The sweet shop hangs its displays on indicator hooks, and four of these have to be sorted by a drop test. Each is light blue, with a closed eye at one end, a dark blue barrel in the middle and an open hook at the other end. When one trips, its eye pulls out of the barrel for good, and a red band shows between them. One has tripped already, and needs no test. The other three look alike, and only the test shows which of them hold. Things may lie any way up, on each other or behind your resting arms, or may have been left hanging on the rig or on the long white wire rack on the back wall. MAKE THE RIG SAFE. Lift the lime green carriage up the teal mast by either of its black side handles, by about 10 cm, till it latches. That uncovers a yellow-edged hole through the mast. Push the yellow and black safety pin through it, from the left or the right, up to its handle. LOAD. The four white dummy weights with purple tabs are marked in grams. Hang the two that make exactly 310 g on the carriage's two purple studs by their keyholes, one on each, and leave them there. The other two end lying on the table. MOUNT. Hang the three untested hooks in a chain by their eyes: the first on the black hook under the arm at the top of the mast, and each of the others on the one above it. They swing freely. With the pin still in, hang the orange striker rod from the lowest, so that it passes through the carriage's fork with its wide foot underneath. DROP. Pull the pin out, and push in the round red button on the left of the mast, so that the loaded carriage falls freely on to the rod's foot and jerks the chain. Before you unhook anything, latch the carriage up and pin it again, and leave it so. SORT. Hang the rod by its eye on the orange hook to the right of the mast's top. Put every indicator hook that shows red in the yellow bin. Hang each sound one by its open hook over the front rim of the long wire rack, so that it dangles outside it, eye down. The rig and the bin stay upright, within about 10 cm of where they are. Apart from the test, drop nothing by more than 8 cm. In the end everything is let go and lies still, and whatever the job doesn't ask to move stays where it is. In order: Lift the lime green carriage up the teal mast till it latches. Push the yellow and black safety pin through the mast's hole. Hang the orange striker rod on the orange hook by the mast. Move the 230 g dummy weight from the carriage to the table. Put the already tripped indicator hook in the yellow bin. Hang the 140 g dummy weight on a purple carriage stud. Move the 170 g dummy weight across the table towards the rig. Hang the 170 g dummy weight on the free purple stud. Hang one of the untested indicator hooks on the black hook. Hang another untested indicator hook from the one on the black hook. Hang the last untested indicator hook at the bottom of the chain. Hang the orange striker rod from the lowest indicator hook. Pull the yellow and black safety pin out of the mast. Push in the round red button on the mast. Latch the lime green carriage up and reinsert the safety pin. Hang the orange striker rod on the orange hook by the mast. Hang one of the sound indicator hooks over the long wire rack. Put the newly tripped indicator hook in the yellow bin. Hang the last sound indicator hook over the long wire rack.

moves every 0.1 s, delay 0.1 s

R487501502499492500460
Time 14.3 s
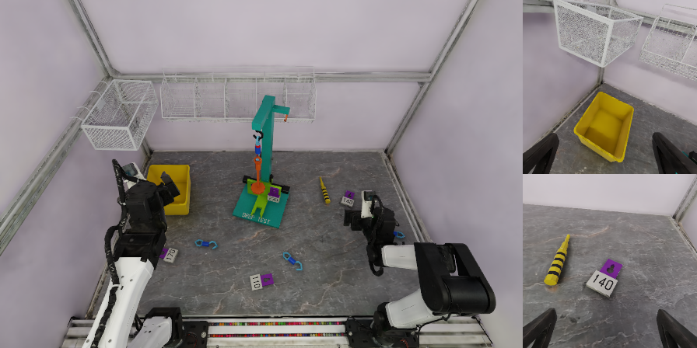C551 R595702375502542591600493501093 L422645361462527588589484543093

R474503503498484501460
R456502507497473501477
R444499511497465502500
R433493516499459502500
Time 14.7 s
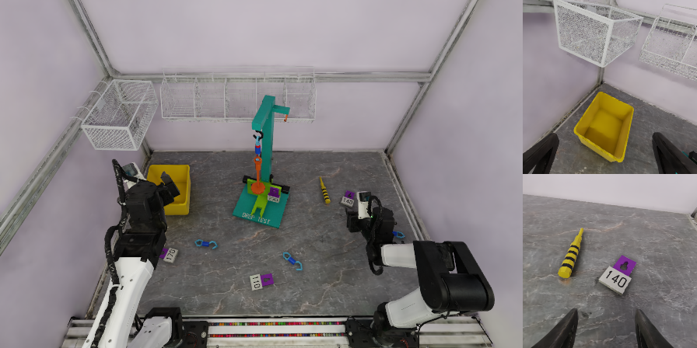C551 R589704376490546588599494515052 L422645361462527588589484543093

R428491515499455503500
R427493513498454503500
R428494510497454503500
R429495508497454503500
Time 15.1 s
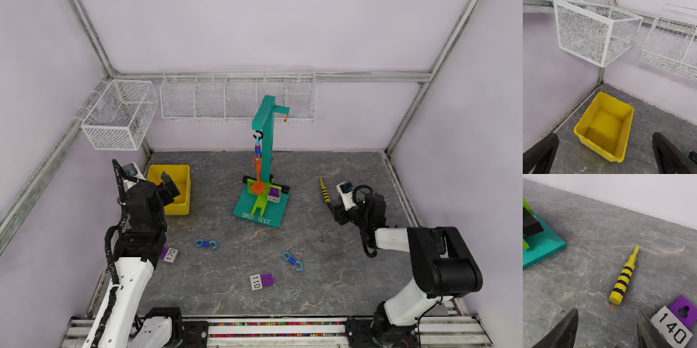C551 R568701385451546574582497557052 L422645361462527588589484543093

R430497506497454504500
R436499505497457504500
R441500503496460504500
R450501502497467503500
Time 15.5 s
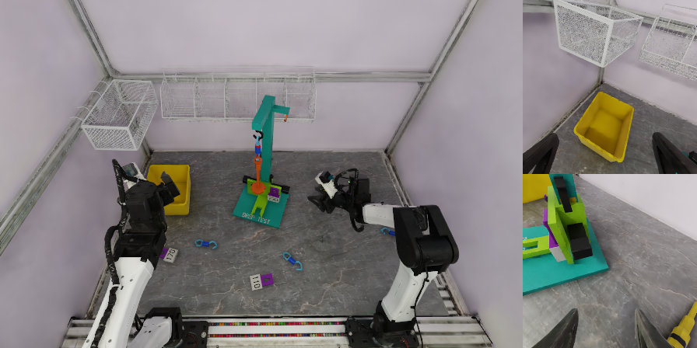C551 R549701392425545548553499585052 L422645361462527588589484543093

R458501501497472503500
R469501500498479502500
R477500502499485502500
R485499499499490502500
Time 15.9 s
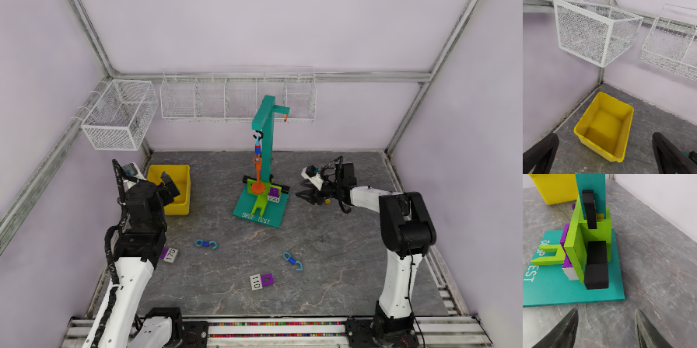C551 R538701396416545531535499594052 L422645361462527588589484543093

R490498497499493502500
R493498495498495502500
R493498495498496502500
R494497496499496502500
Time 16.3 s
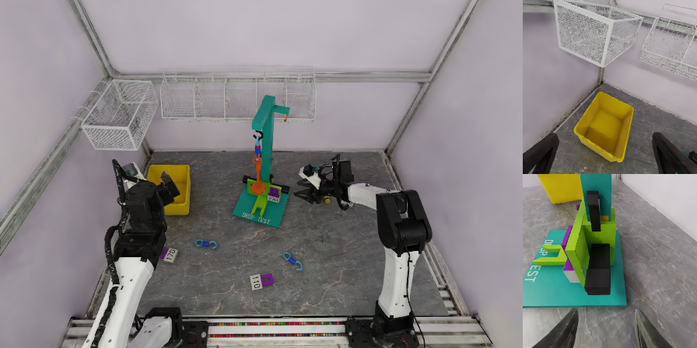C551 R538701396415545529532500595052 L422645361462527588589484543093

R494497497499496503500
R494497498499497502500
R496499498
R498500498
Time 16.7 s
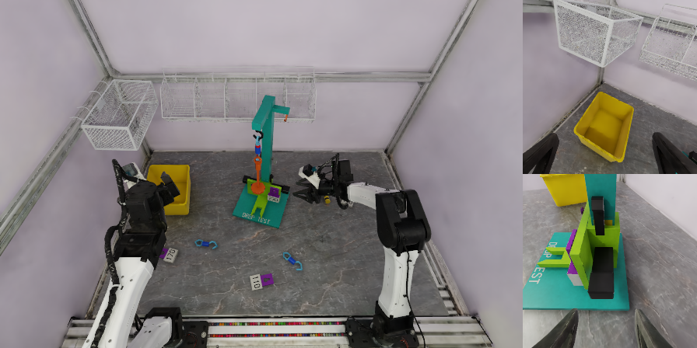C551 R536700396414544526529501596052 L422645361462527588589484543093

hold
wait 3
R493502501501501500500
R487503501502501500500
R484505502503501501500
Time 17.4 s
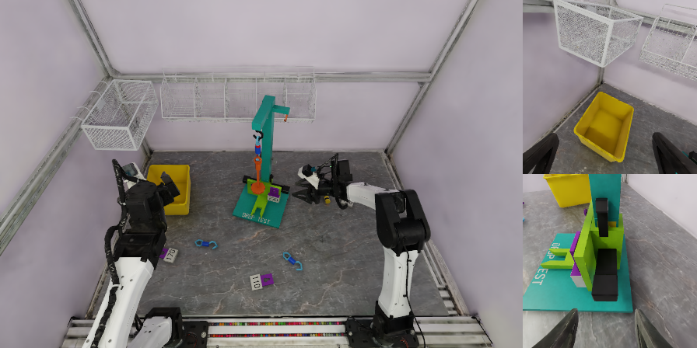C551 R534700395413543525528501596052 L422645361462527588589484543093

R489506502
R494508504501503499500
R497510505500504499500
R496511505499504498500
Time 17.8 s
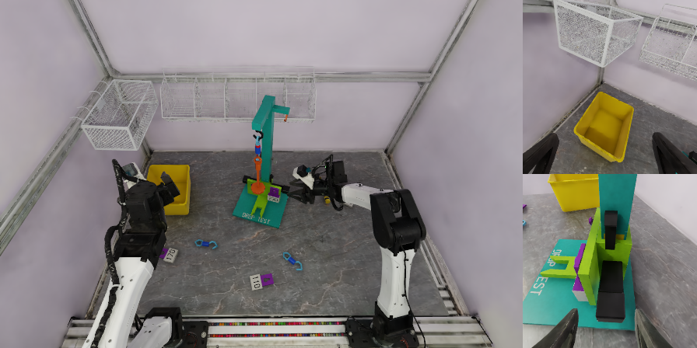C551 R530700395412541525526499596052 L422645361462527588589484543093

R494510505499503498500
R494508505499503499500
R494505507500503499500
R496502508501504499500
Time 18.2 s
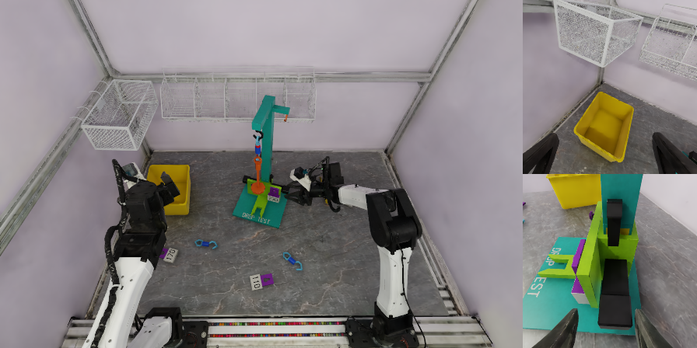C551 R528703395412542523526501597052 L422645361462527588589484543093

R498500509502504499500
R500499508502504499500
R501500508502504499500
R502500507502504499500
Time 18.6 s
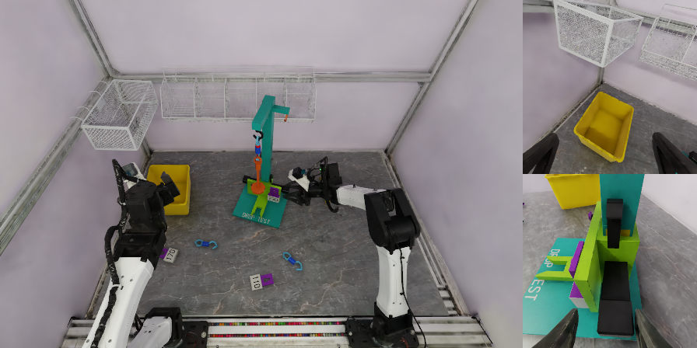C551 R527703395412542524526500597052 L422645361462527588589484543093

R502500507501503499500
R501501505
R501501503
hold
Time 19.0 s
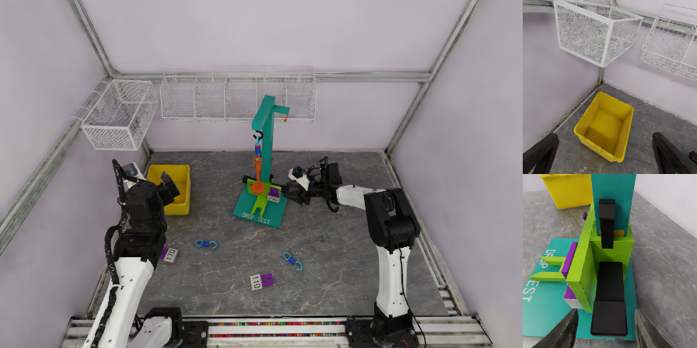C551 R527704396413542526528500596052 L422645361462527588589484543093

hold
hold
hold
R500499500501500500464
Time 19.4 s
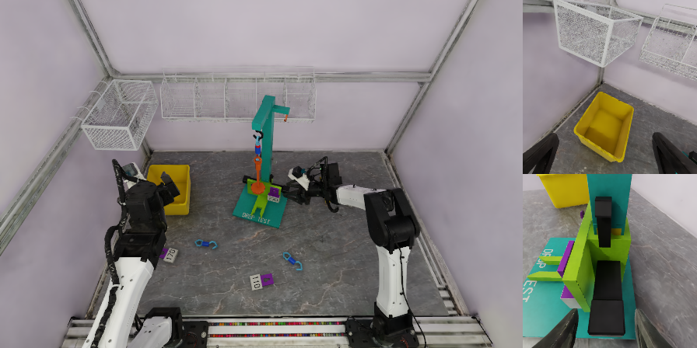C551 R527704397413542526529499596052 L422645361462527588589484543093

R500499500501500500464
R500499500500500500480
R500499499500500500489
R500499499500500500489
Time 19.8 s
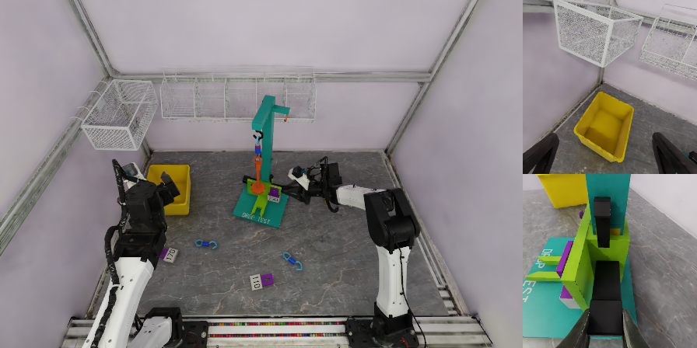C551 R527704397414542527529499596028 L422645361462527588589484543093

R500499499500500500489
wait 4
R500487499
R500476498
R500465498
R500454498
R500443498
R500434498502499502490
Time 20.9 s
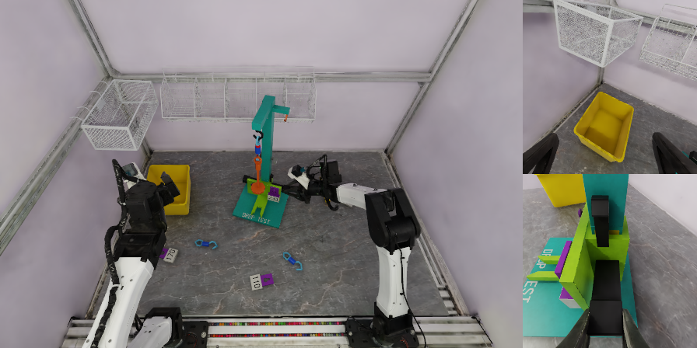C551 R527702397415545526530501596028 L422645361462527588589484543093

R500431497502499502490
R500432497503499503490
R500436497503499503490
R500439498503500503490
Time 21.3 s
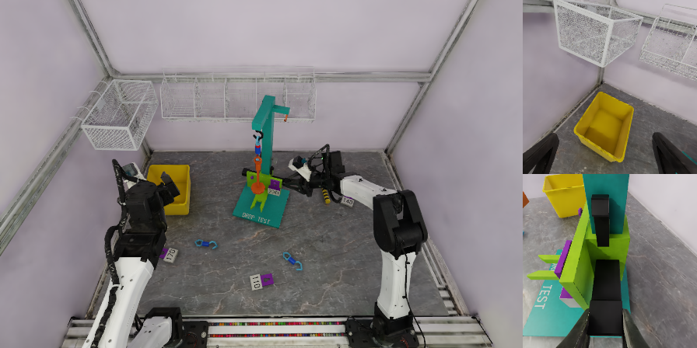C551 R527690397415546526529501596028 L422645361462527588589484543093

R500449498503500503490
R500457498503500504490
R500464498503500504490
R500466498503500504490
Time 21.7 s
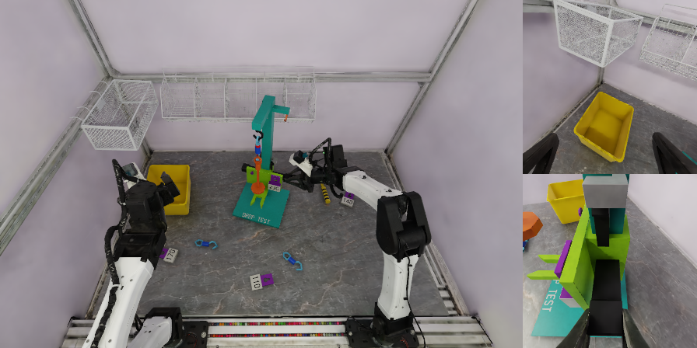C551 R527685397415546526529501596028 L422645361462527588589484543093

R500466498503500504490
R500466498503500504490
R500468498503500504490
R500472498503499503490
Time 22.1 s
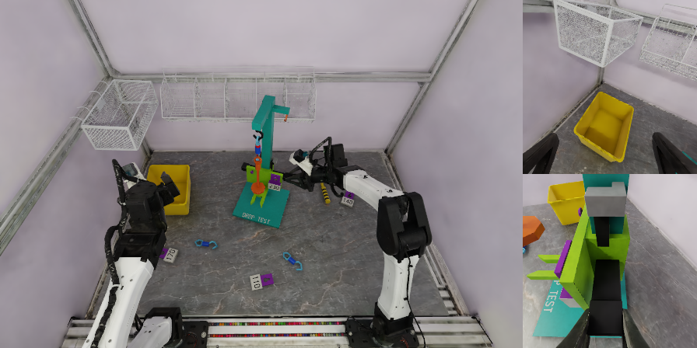C551 R527682397415545526530500596028 L422645361462527588589484543093

R500480498502499503490
R499483498502499503490
R499485498502499503490
R498485498502499503490
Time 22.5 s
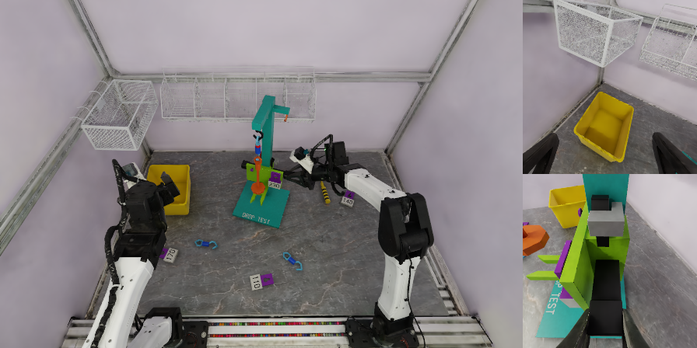C551 R527681397415545526530500595028 L422645361462527588589484543093

R499485498502499503490
R499486498502499503490
R499486498502499503490
R498486498502499503490
R498486498502499503490
R498486498502499503490
R499486498502499503490
R499486498502499503490
R499486498502499503490
R498480498502499503490
R498475498502499503490
R499475498502499503490
R499478498502499503490
R498484499503498503490
R498484498503498503490
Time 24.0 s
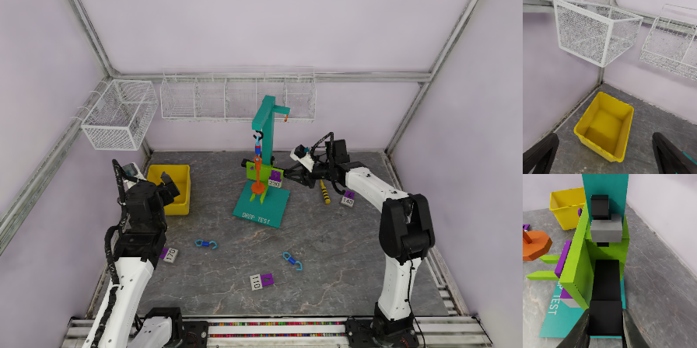C551 R527678397415545527530501595028 L422645361462527588589484543093

R498484499503498503490
R498484498503498503490
R498484498503498503490
R498484498502498503490
R497485498502498503490
R497484498503498503490
R497484498503498503490
R498484499503498503490
R498485499502498503490
R498485499502498503525 L508509498495509501500
R497485498503498503525 L517518496490517503500
R509491497502499500517 L525528488484528505500
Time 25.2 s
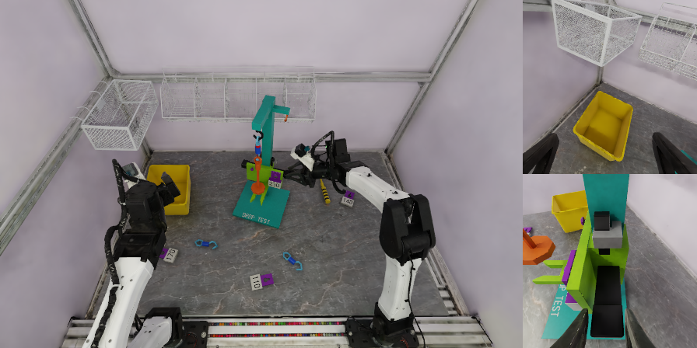C551 R527669396412540527529498596051 L423646361467529590591485539093

R522524497497501495500 L530535482481535507500
R534551504490508491500 L531538476479539508500
R543557509489514490500 L534540474478543508500
R548559510489525491500 L534541473478543508500
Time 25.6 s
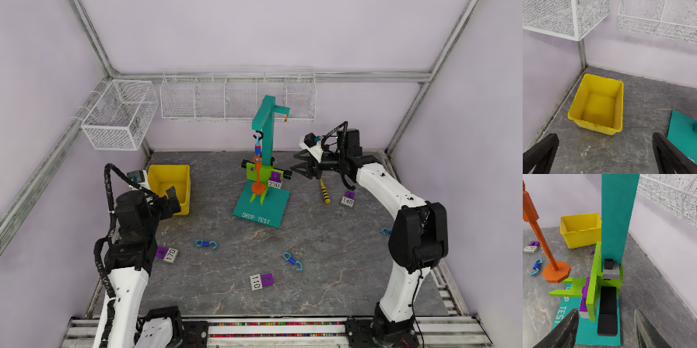C551 R533662395412537531531496595051 L427655354491544589599495513093

R550559513490535491500 L534541471478543507500
R553565514489542491500 L531535473481540507500
R557568517489546491500 L527528476483538506500
R560574518488548491500 L522518481487532505500
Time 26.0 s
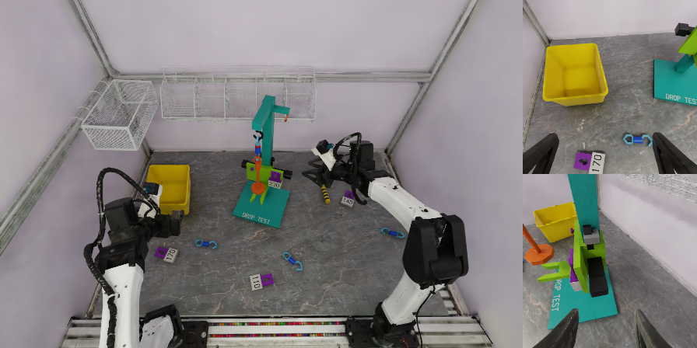C551 R543667393423541549553500585051 L432667348514562578599499483093

R561577517488549491500 L518512484490527504500
R560580514488550491500 L514506489494519503500
R560581511487550490500 L509503493496513502500
R555579506488546490500 L507498496499508501500
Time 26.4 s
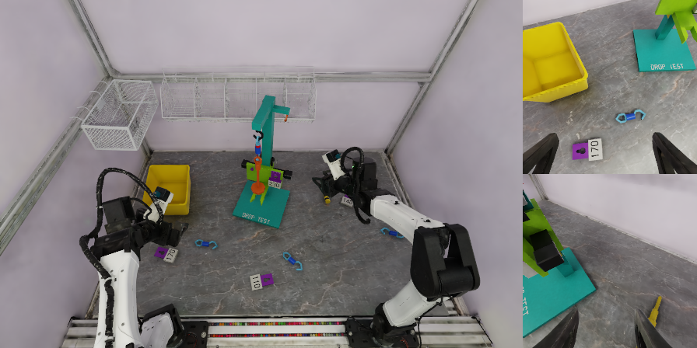C551 R559682395453549573586506551051 L435673344528572564592499461093

R548577502488542490500 L505495498500506500500
R539574498488535490500 L504493499501504499500
R533575496487530489500 L504493500501503499500
R527573493487522489500 L503493500501503499500
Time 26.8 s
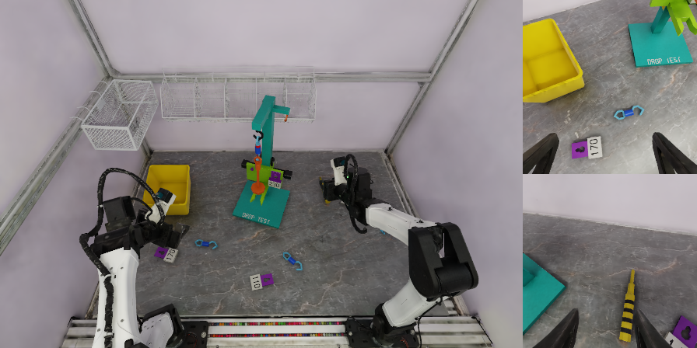C551 R566689396474553581596508526051 L436673343529572563591499459093

R521570490487516489500 L503493500501503499500
R519562489488511489500 L503494500
R517557490489509489500 L502497499
R517554489489507489500
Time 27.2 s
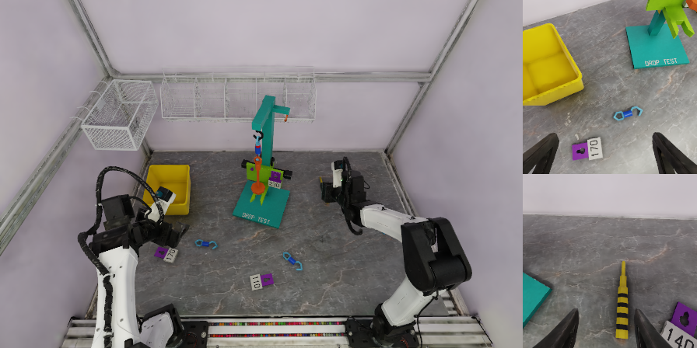C551 R568694396484555582599508514051 L437671343531572563590499456093

R516554489489506489500
R515554489489505489500
R515554489489505489500
R514549489490505489500
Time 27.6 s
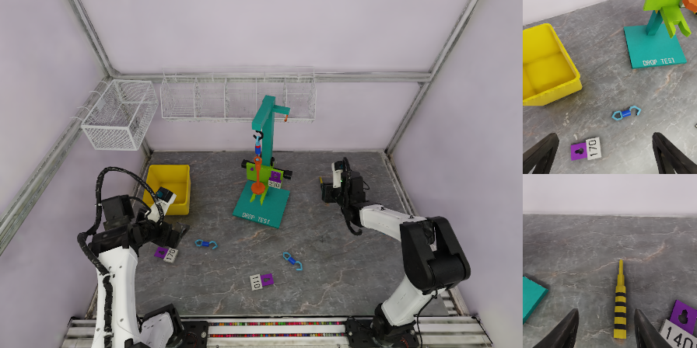C551 R569697396486557581599507512051 L437671343532572562590498456093

R511535492493504491500
R508517497497502494500
R505505500500501496500
R503501501
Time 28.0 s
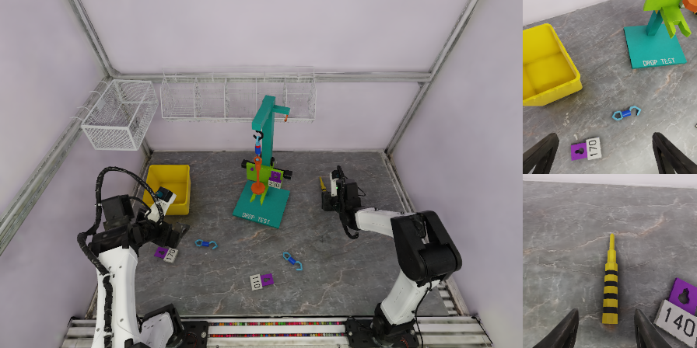C551 R571707393493564577600500509051 L437671343532572562590499456093

hold
R500502499
R499502499
R499502499
